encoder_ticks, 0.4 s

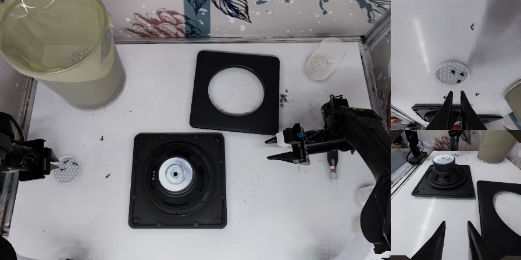R joints -6 118 77 -67 -60 -109, 335 -193 98, -5 88 -48, 100 6 -1, 41. L joints 26 104 71 -58 13 -71, 303 411 65, 8 -18 -98, 99 13 6, 16. Camera 147 2 848, 31 1 -95, 0 -100 -1
1983,3388,2929,1283,1368,805,41,2345,3227,2852,1394,2193,1241,16

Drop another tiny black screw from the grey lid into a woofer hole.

1983,3388,2929,1283,1368,805,40,2364,3271,2864,1376,2219,1231,15
